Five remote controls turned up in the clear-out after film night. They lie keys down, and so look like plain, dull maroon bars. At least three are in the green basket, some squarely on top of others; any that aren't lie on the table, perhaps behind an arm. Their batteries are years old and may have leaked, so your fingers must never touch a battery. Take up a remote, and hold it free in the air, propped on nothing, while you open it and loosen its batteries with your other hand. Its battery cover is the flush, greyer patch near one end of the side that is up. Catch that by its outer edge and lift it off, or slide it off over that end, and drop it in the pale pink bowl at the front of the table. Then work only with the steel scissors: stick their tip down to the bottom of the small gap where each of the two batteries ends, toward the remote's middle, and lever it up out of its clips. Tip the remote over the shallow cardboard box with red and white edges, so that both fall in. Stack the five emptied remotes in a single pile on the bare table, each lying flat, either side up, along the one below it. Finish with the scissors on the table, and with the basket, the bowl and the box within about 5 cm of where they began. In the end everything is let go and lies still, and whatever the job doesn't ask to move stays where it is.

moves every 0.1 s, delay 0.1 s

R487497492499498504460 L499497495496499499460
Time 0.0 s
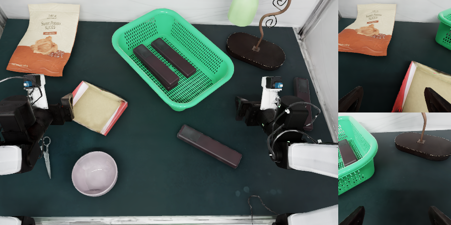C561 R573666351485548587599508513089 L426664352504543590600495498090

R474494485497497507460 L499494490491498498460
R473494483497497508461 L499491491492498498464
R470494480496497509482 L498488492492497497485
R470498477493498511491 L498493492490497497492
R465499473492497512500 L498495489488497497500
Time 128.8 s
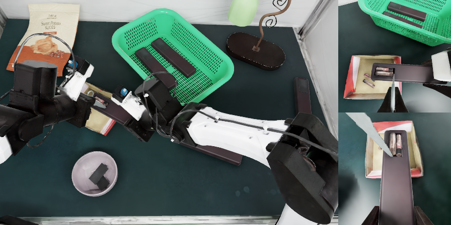C561 R483665330442575533549500587047 L460645336536571560588494453004

R497499498 L504495515502501497497
R496499497499498502490 L503495516502500497497
R496498496499498502490 L503495515502500497497
R495498496499498502490 L502494515503500498497
R495498496499498502490 L502494513503500498497
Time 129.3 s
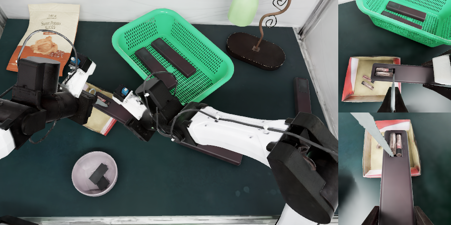C561 R483665331443575534550499586047 L460645337537572559588493453004

R495498497499498502490 L501494513503500498497
R495498497500498502490 L501494513503500498497
R495498497500498502490 L501494513503500498497
R495498497 L501494511503500498497
R496498498 L500494510503500499497
R497498499 L500495508503500499497
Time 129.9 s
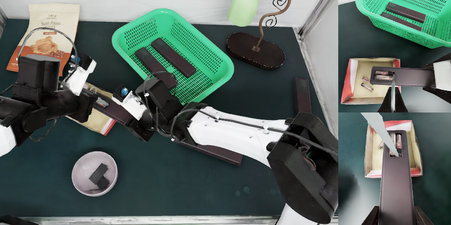C561 R483665330442575533549500587047 L461645339538572559588492453004

R498499499 L500496506
L500496505
L500496505
L500496505
L499500499504500503497
L498505494505500505497
L499506492509500510497
L500507490511499514497
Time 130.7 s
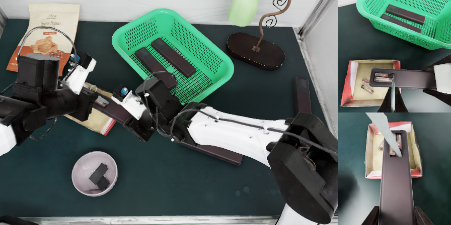C561 R483665331442574533550500587047 L461644339538570560587493452004

L502508489514499519497
L503509489516499521497
L502509490517499520497
R499498500 L499509491517499519497
R498498501 L496509493516498516497
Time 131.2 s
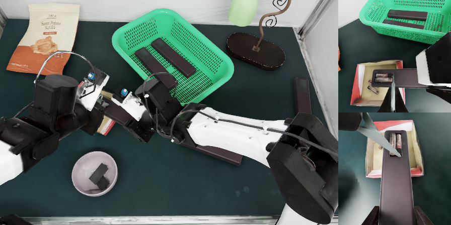C561 R483665330442575532549500587047 L464646335528564571585518451004

R498497501 L494508494516498515497
R498497501 L493508496514498513497
R498497501 L492507497512498512497
R498497500 L490506499508498510497
R497497500 L489505500506497508497
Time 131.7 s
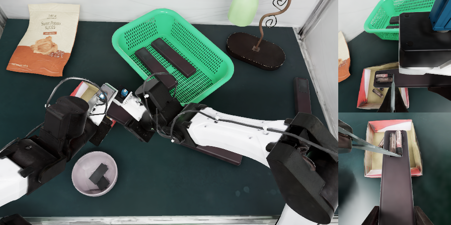C561 R483665330443575533550499587047 L466648333523555580581535452004

R497497499 L489500503497495502497
R498498499 L489496505490494497497
R498498499 L490497504490494497497
R499500498 L492501501492495497497
R501502497498498499490 L493505499496496499497
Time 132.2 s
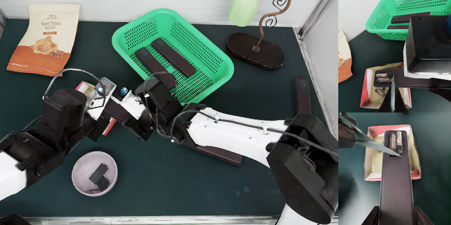C561 R482664331441573535550499587047 L465645334522558579582533453004

R502503496498499499490 L494506498497497500497
R501502497 L494505498497497501497
R501502498 L494505499498497501497
R501501498 L494504499498497501497
L494504500499497501497
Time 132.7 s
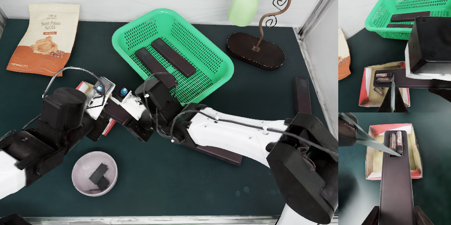C561 R482664331441573533549500587047 L465646334523559578582531452004

L494504500499497501497
L494503500499497501497
L494503500499497501497
L495495503494496501497
L497486505488494500497
L494474503485495493497
L491464498486496486497
